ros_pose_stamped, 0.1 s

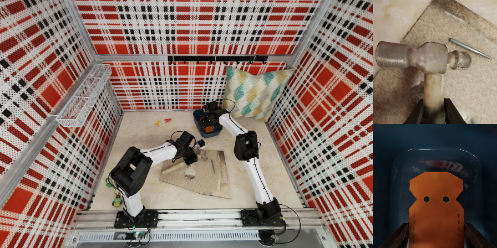R 592 -95 42, 48 15 -87, 31 -95 0, 64. L 297 14 71, 17 -50 -85, -88 -46 10, 21. Camera -123 75 884, 64 -1 -76, -1 -100 1
right_pose: {position: {x: 0.5920, y: -0.0948, z: 0.0424}, orientation: {x: -0.954, y: -0.152, z: -0.256, w: 0.040}}
right_gripper: {position: 0.0639}
left_pose: {position: {x: 0.2970, y: 0.0135, z: 0.0710}, orientation: {x: 0.828, y: -0.487, z: 0.208, w: 0.181}}
left_gripper: {position: 0.0207}

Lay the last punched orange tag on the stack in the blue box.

right_pose: {position: {x: 0.5932, y: -0.0967, z: 0.0431}, orientation: {x: -0.954, y: -0.149, z: -0.257, w: 0.041}}
right_gripper: {position: 0.0590}
left_pose: {position: {x: 0.2950, y: 0.0129, z: 0.0723}, orientation: {x: 0.828, y: -0.487, z: 0.207, w: 0.186}}
left_gripper: {position: 0.0000}
